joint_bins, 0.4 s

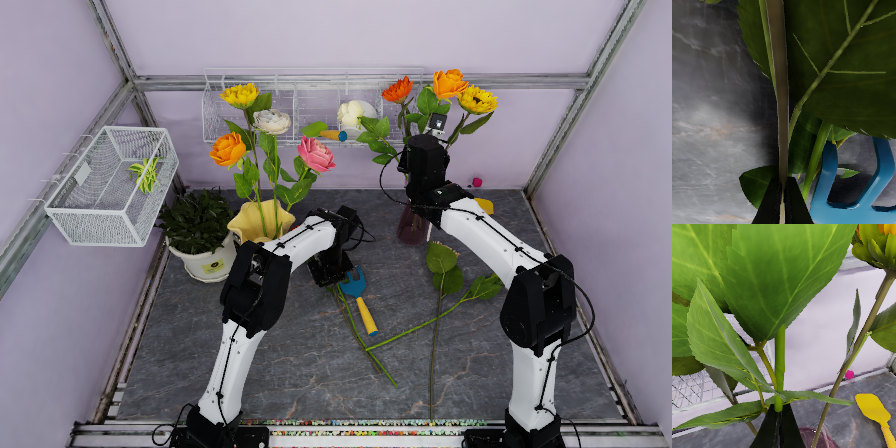R joints 26 116 106 -3 38 14, 576 -145 322, 96 -23 -18, -25 -96 -11, 3. L joints -31 131 105 -64 0 -55, 378 80 22, 0 -1 -100, 41 -91 1, 1. Camera -139 64 889, 64 0 -77, 0 -100 0

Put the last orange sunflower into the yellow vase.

128 128 126 129 128 128 0 128 128 128 128 128 128 0
